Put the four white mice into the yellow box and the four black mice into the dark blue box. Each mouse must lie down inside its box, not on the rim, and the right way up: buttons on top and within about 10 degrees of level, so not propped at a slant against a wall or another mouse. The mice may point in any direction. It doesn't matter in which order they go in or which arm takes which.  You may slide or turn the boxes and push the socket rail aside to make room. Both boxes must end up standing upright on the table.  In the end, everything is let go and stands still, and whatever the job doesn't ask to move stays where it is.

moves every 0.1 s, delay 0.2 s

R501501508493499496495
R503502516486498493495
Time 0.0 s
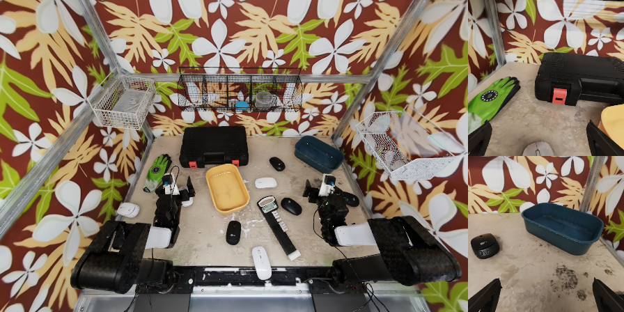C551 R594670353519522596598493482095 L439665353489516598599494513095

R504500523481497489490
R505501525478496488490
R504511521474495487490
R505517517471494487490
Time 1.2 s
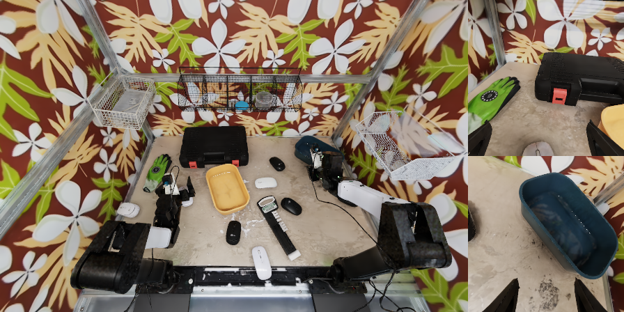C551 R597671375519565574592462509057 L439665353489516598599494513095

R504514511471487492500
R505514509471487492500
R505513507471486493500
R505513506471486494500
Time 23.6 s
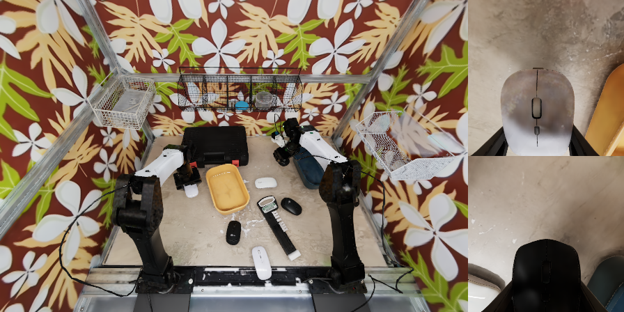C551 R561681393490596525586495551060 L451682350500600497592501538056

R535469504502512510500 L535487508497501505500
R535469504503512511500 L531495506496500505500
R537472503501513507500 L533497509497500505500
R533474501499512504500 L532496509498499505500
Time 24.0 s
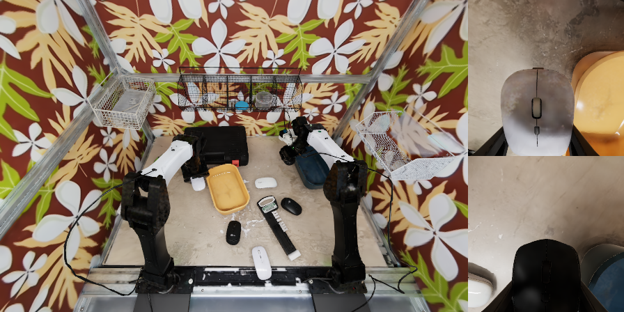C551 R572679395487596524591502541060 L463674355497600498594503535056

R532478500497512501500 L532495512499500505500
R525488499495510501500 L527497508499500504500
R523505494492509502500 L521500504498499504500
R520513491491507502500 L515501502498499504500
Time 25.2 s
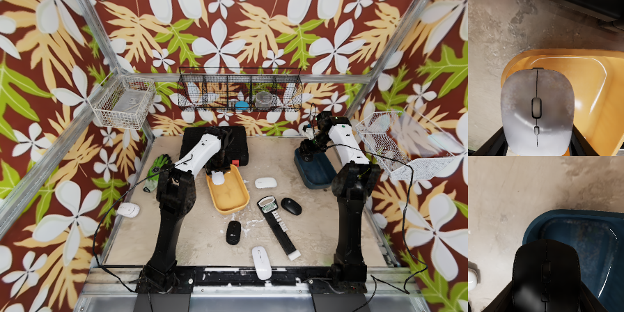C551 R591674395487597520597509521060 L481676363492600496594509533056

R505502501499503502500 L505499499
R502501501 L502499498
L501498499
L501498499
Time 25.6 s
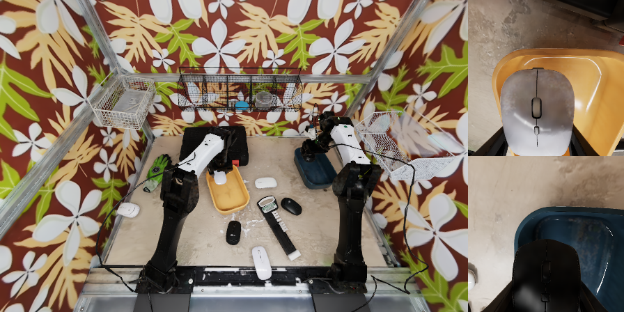C551 R593675395486597519598510519060 L483676363491600495594510533056

R501500502 L502498500
R502500502 L502499500
hold
hold
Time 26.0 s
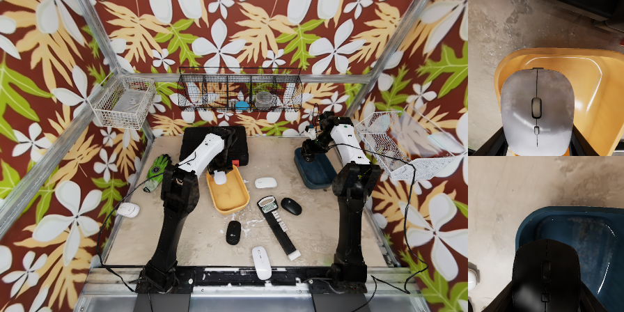C551 R593675395486597519598511518060 L483676363490599496594511533056

hold
hold
hold
hold
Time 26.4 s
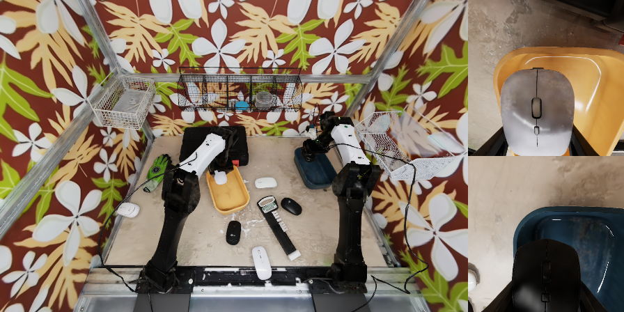C551 R593675395486597519598511517060 L483676363489599496594512533056

R503512501498501500500 L500512497499499500500
R506525502496502500500 L501524495499498500500
R504534503496502500500 L499532496
R501535505497502500500 L499529501501498500500
R498528506 L500520508503499498500
R497522507 L500515510504499498500
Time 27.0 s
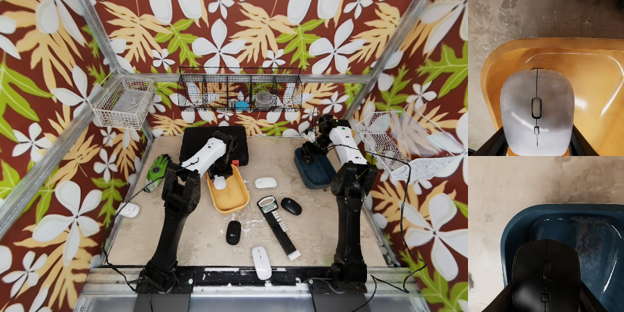C551 R594683395485598514598512515060 L482685359487599490593516534056

R497519505499500499500 L499516507
R497517504 L498517504
R498515503498500499500 L498516503
R498511502 L497515504
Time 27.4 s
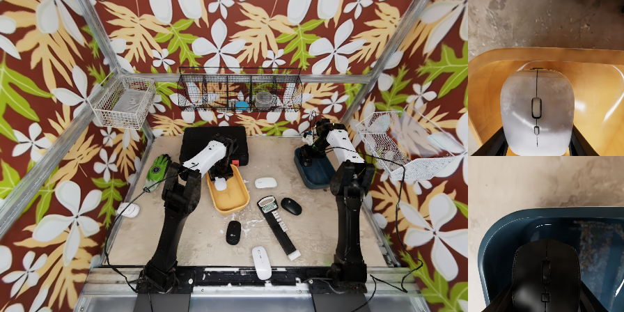C551 R595688396485598514598513514060 L482688361488599493593514534056

R498508503499499499500 L497514504
R498507501498499499500 L497514504
R497507501 L496514503
R497506497497499499500 L496511503
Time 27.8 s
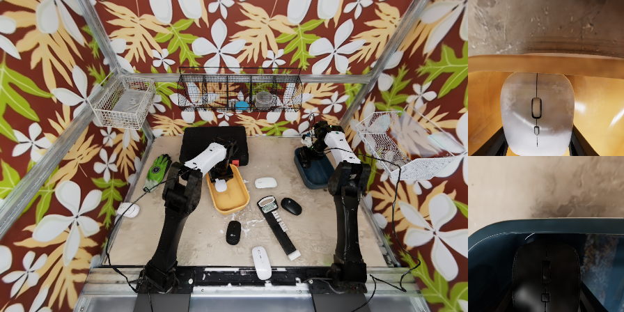C551 R595692397485598513598513513060 L482691361488599493593513534056

R497504496497499499500 L496508503
R497501497 L496505503
R497500498 L496504502
R497501497 L496504502
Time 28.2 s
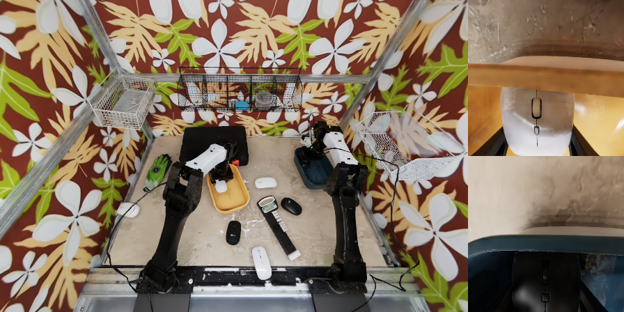C551 R595693398485598512598513513060 L482693361488599493593513534056

R497501498 L495504502
R497501498 L496504501
R497501498 L497502501
R498501499
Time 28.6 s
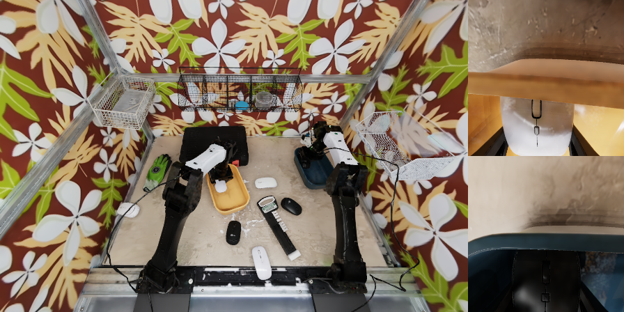C551 R595693397485598512598513513060 L482694362488599494593513535056

hold
hold
hold
hold
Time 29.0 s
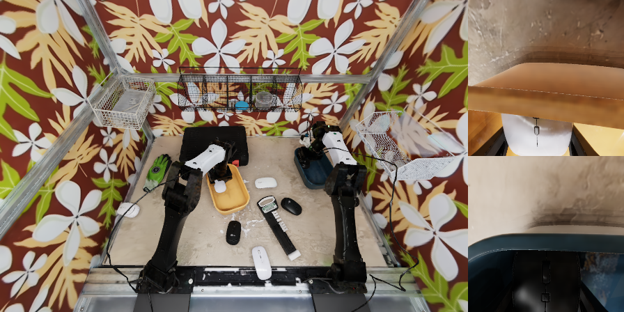C551 R594693397486598511598513513060 L481694362488599494593513535056

R501501500500500500514 L501499500499500500514
R501501500500500500507 L501499500499500500507
hold
hold
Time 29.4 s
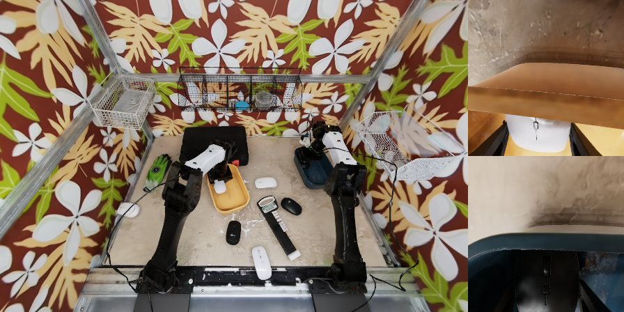C551 R594693397486598511598512513067 L481694362488599494593513535063

hold
hold
hold
R500478500506500500500 L500481499
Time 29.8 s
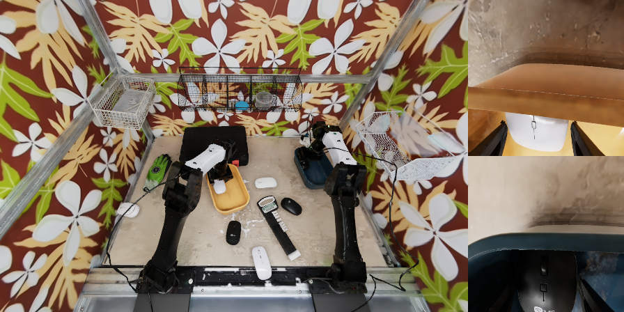C551 R594693397486598511598512513067 L481694362488599493593513535063

R500457500512501500500 L500462500
R499436501514501499500 L500448500502500499500
R498415510517501499500 L498443497
R498431513515501500500 L496459491
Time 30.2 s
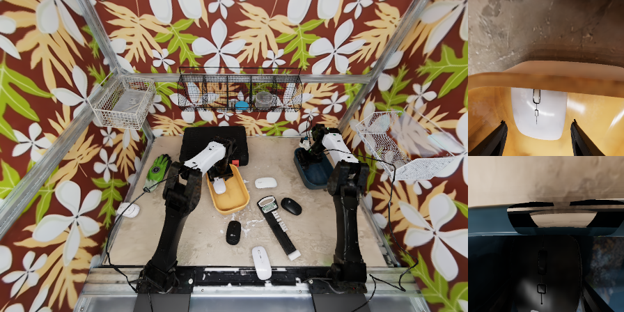C551 R594694393486599508598513513067 L482688363489599494593513535063

R488457497507502500500 L492469490501499500500
R479478479499502500500 L488479489501498501500
R469484471495503500500 L479482488502495502500
R464480473496503499500 L473481490504492503500
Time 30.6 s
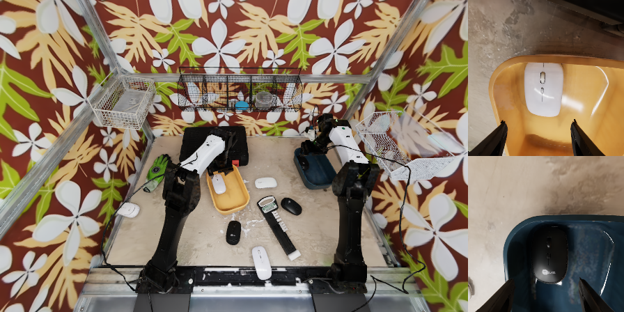C551 R592680393487598516599511513067 L481680362488599493593514535063

R464477474497504499500 L468482491505491504500
R475477479499504499500 L475484497507492503500
R477479478501505499500 L475485498508491503500
R477480476503506498500 L473486497509491503500
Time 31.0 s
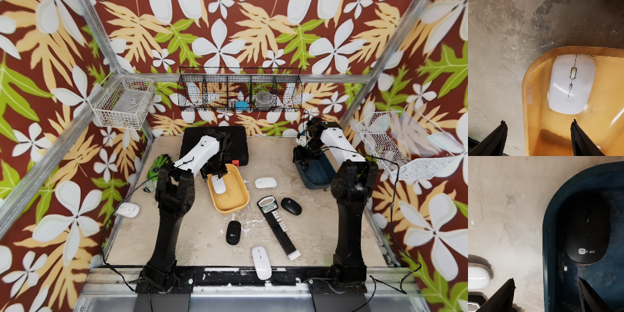C551 R580680385488599508599511512067 L472678358484598489590519540063

R471481472504506498500 L467486495510489504500
R475478484506504499500 L473485499510491503500
R474479487508504500500 L473486500511491504500
R475482486508505500500 L473488499512490504500
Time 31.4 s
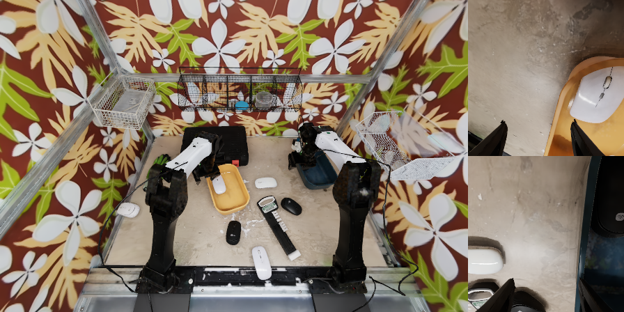C551 R572679373490599503599509509067 L463678355480597489585522547063

R472484477506506499500 L467490495511489505500
R474482484507505499500 L473488498511491503500
R473481486508505500500 L473488500512491504500
R474483484507506500500 L472491499512491504500
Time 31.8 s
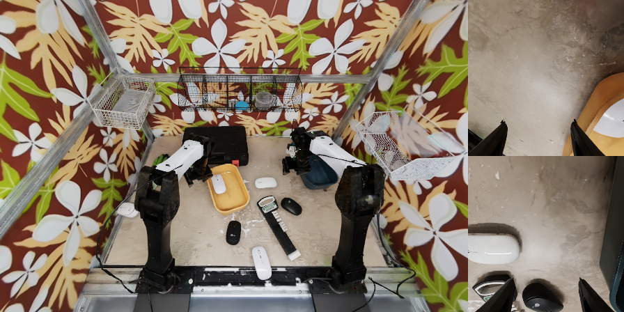C551 R564679366492600504599508507067 L454677352477597491580524555063

R472485478506507499500 L467493496511489505500
R476485483506506500500 L472492499511491504500
R475484483506506500500 L472492500512491504500
R475485482507507500500 L471493499512491505500
